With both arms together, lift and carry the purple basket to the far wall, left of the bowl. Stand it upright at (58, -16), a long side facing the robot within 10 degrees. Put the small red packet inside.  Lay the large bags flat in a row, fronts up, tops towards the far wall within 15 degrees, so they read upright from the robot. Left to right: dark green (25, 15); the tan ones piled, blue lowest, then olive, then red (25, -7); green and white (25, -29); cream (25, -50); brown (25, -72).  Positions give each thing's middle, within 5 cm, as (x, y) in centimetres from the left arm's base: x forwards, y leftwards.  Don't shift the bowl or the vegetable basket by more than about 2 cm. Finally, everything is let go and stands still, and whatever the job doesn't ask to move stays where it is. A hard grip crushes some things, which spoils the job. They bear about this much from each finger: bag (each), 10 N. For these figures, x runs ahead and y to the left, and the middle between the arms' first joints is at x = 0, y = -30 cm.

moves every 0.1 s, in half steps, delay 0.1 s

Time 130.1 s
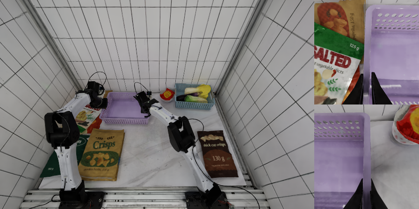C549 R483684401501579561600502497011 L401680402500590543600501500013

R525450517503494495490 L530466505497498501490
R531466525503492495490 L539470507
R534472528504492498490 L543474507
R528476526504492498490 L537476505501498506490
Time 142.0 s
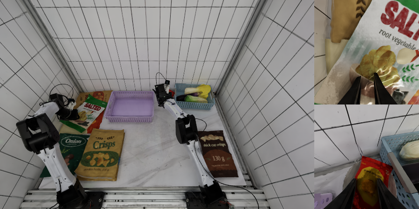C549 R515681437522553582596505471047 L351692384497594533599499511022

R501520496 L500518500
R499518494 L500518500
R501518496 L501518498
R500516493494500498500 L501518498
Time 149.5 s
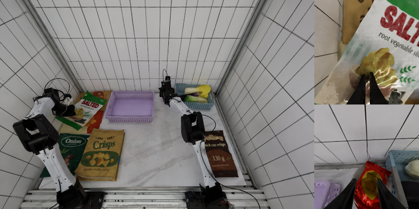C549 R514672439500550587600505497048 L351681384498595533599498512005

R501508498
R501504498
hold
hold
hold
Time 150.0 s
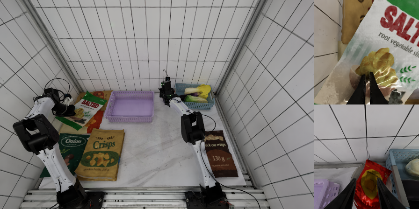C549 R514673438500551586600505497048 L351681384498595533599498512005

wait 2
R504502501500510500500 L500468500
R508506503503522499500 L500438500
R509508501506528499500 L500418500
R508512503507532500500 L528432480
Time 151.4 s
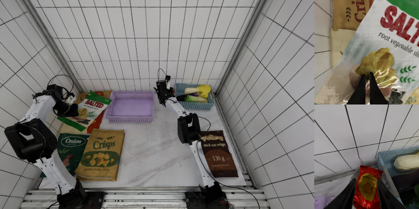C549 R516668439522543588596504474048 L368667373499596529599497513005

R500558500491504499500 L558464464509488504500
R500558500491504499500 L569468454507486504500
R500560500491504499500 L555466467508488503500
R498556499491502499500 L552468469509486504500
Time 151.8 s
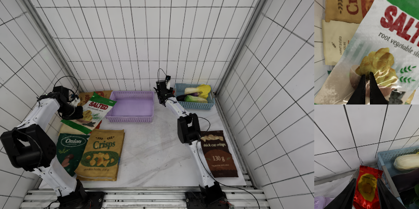C549 R517671439523544587596504472048 L380664366497596529599498515005

R499538497493502500500 L553476463508484503500
R498512499 L564482451505482503500
R497492501 L556478463508486503500
R496492502 L554478466508484503500
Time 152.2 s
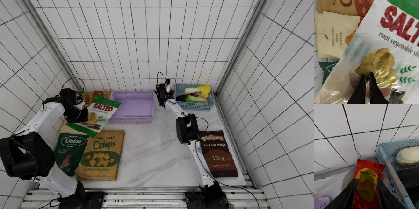C549 R517677438524547585596503471048 L391663360496596528598499519005

R499506502499498502500 L554482462508482503500
R500516500 L563486453505480503500
R500518500496498502500 L553484460506484502500
R500524500 L548484460508482503500
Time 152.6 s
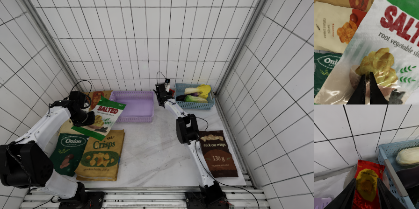C549 R516676438524547585596503471048 L400663355494596529597499522005

R500528500494498501500 L550488454505480503500
R500532500492498502500 L560490446504480505500
R500530500492498502500 L549488455503482502500
R500528500493498503500 L544490452503480502500
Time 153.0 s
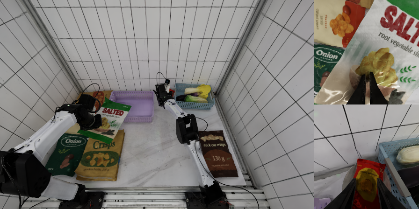C549 R516678438524548584596503471048 L411662349492595529597500526005

R500526500493498503500 L544492448503478502500
R500524500493496503500 L556494441502480504500
R500524500494496501500 L543492449502482504500
R502522501494496501500 L539492452502480504500
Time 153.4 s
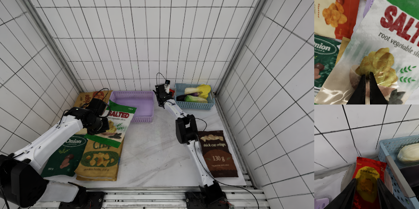C549 R516680438525549583595503470048 L422662343491595529595500530005

R502524501494496501500 L540494447502478504500
R502526501494496501500 L551494441502480504500
R502526501493496503500 L539492449502482504500
R502524501494496501500 L533492450502480504500
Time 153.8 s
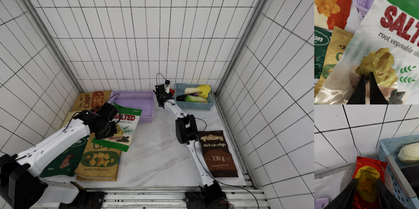C549 R516681438524550583595503470048 L434662336490595529594500533005

R502524501494496501500 L536492449504478505500
R503522499494496501500 L548490446504478505500
R503524499494496501500 L538490458504480505500
R503522499494496501500 L536492464504478505500
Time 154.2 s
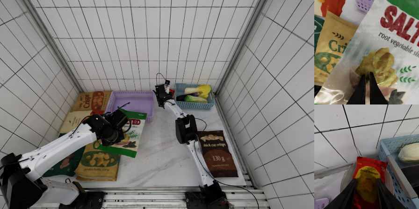C549 R516681438524550583595503470048 L443662329489595528593500537005

R503522499494496501500 L540496462504478505500
R503520499494498501500 L550498454503480507500
R501520498 L534496463504482505500
R502518497 L525512469504482505500
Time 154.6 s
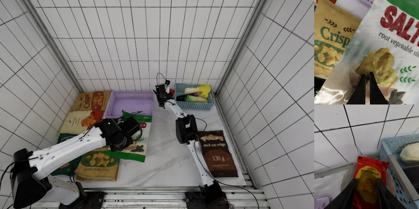C549 R516681439522550583596504472048 L455662321488595527591500542005

R502516497 L525528469504482505500
R501516496 L531538468503484507500
R499516497 L530556469503486507500
R501516496 L523568477504486505500
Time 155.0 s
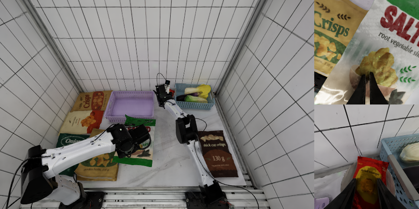C549 R516681439522550583596504472048 L462668316485596526589501546005

R502514497 L518578481505488503500
R502514497 L511560488507490504500
R502514497 L514558490508492503500
R501514496 L512552493509492501500
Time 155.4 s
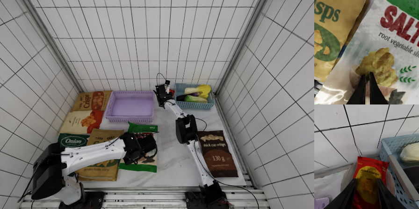C549 R516681439522550583596504472048 L465678313483596524587503549005

R501514496 L508556491506494502500
R502514497 L506550492505494503500
R502514497 L503536495505496503500
R502512497 L498530496505496503500
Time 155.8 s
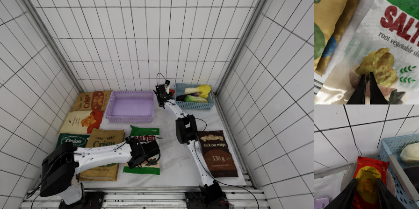C549 R516681439522550583596504472048 L469686312484596525586501550005

R501512496 L491526496505496503500
R501512496 L486524496504498505500
R501512496 L486524496504498508500
R502512497 L486522496504498508500
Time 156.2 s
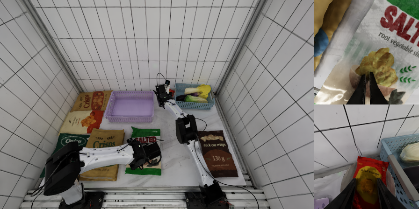C549 R516681439523550583596504472048 L470690311485596525586500551005

R502512497 L486522496504498508500
R502512497 L483522496504498508500
R501512496 L482516498504498508500
R501510496 L481510497504498508500
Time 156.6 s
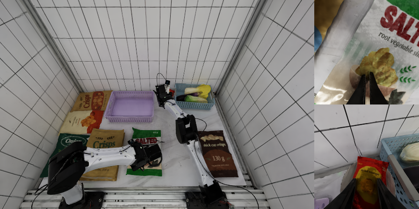C549 R516681439523550583596504471048 L471693311485596526586500551005

R501510496 L479504498504498508500
R501510498 L478504497503498509500
R501510498 L478504497503498509500
R501508498 L478502497503498509500
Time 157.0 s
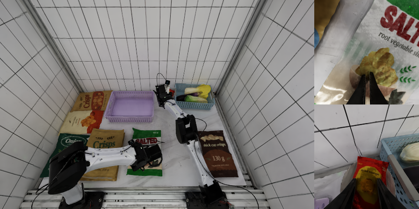C549 R516681439523550583596504471048 L471694311485595526586499552005

R501508498 L481502497502500508500
R499508497 L485500497501500506500
R499508497 L488500497
R501508498 L492498497
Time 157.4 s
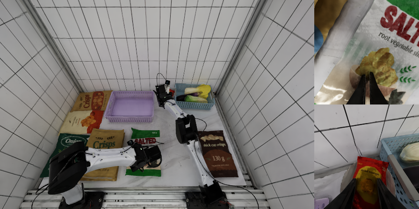C549 R516681439523550583596504471048 L469694311482595527586501552005

R501508498 L497498498
R501508498 L498496499
R499508497
R499508497
R499508497
R499508497496488499500 L501498498498500499510
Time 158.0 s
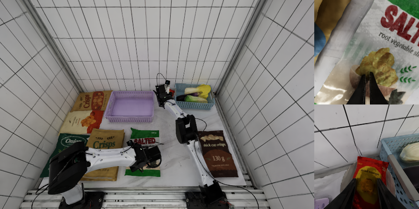C549 R516681439523550583596504471048 L469694311482594527586502552005

R498508496493478500500 L501498498498500499510
R490510493488466499500 L503470499498500499506
R487510494486458500500 L504442501
R486510493484458499500 L487424513501502496500
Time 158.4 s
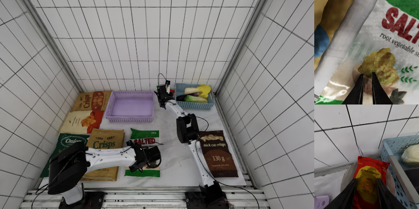C549 R516682439516551585598505479048 L467693310479594526585504552014

R484508492486460500500 L470420528502504494500
R482510491486462500500 L448430535499506497500
R482510488487470498500 L454456530499506502500
R483510486488476499500 L455462525498510503507
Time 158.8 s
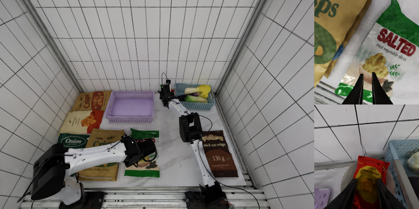C549 R516682440506553585599504490048 L463681314483594528585499552014

R484510485489482498500 L453460524497512505507
R486510486489486498500 L443448532498510503500
R486510486489488498500 L456456526497510501500
R488510485491488499500 L457460529498512499500
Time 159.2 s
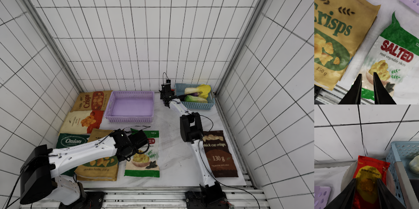C549 R516682440503553584600504494048 L454675318482594528586501551020

R488510485491488499500 L452462536498516499500
R488510485491488499500 L442460543499516497500
R488510485488488499500 L437468545499518497500
R488510485488488499500 L437482545498522499500
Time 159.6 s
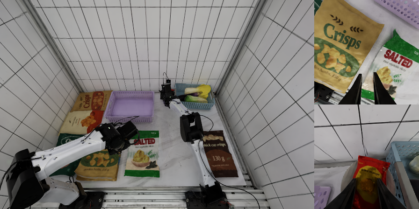C549 R516682440503553585600504494048 L443668325482594529587501549020

R488510485488488499500 L437494545497526498500
R486510486491490499500 L462500535498524496500
R488510485491490499500 L466498540502524494500
R488510485489490498500 L464498548504526493500
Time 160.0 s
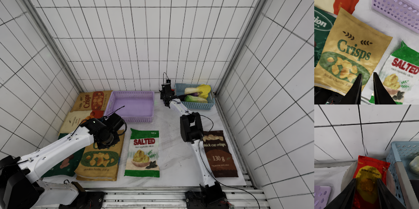C549 R516682440502553584600505495048 L432667328482595527590505544020

R490510486489490498500 L445498557504524493500
R490510486491490499500 L462496549504522493500
R490510486491490499500 L466494552507524493500
R490510486489490498500 L461496556507526493500
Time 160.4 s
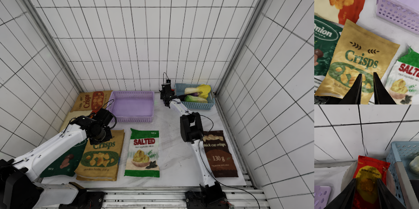C549 R516682440502553584600505495048 L421668333484595525593506537020

R490510486491490499500 L445494564507526493500
R490510486491490499500 L462496554507522493500
R490510486489490498500 L466496559509526494500
R490510486489490498500 L460494567509528494500
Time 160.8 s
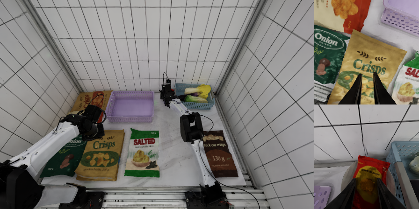C549 R516682440502553584600505495048 L412668338486596525595505532020

R490510486491490499500 L444494578510528492500
R490510486491490499500 L460488572512524493500
R490510486491490499500 L461488573513526494500
R490510486491490499500 L456488574513528494500
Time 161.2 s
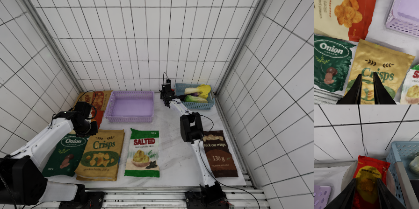C549 R516682440502554584600505495048 L402669343489596524596505526020

R490510486491490499500 L439488582513528494500
R490510486491490499500 L452488572515524496500
R490510486491490499500 L455492571515524496500
R490510486489490498500 L451498573515524496500
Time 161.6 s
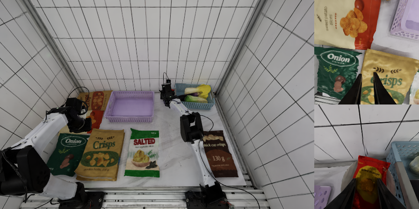C549 R516682440502554584600505495048 L392669349492597525598504518020

R490510486491490499500 L436502582515522496500
R490510486491490499500 L448500571514518497500
R490510486491490499500 L452506569516518498500
R490510486489490498500 L448510571516516498500
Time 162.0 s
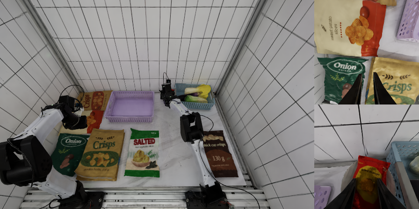C549 R516682440502554584600505495048 L384671354494597524599503513020

R490510486491490499500 L436518578516514498500
R490510486491490499500 L444516571516512498500
R490510486491490499500 L454512566516512498500
R490510486491490499500 L462506561516512498500
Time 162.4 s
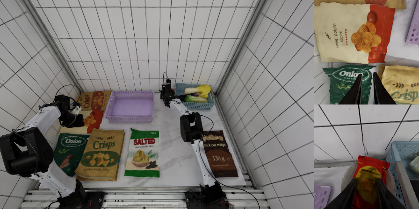C549 R516682440502554584600505495048 L376675359495597524599502510020

R490510486491490499500 L462506561517510499500
R490510486491490499500 L464508555516508498500
R488510485491490499500 L469508551516506498500
R488510485491490499500 L473504552516506498500
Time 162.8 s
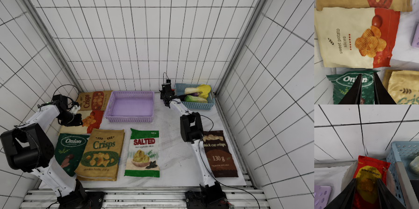C549 R516682440502554584600505495048 L370677363496597524600502508020

R490510486491490499500 L475502548516506498500
R490510486489492498500 L476500547516506498500
R490510486489490498500 L475502546516506498500
R490510486491492499500 L475502546516506498500
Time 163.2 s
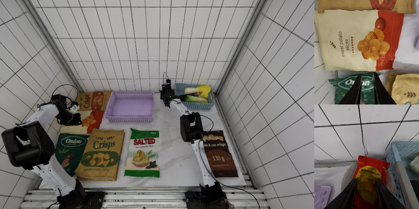C549 R516682440501554584600505495048 L368678364496597525600502507020

R493510486491492499500 L480502544516506498500
R493510486492492497500 L484498542516504498500
R493510486492492497500 L488496540516504498500
R493510486492492497500 L489496538516504498500
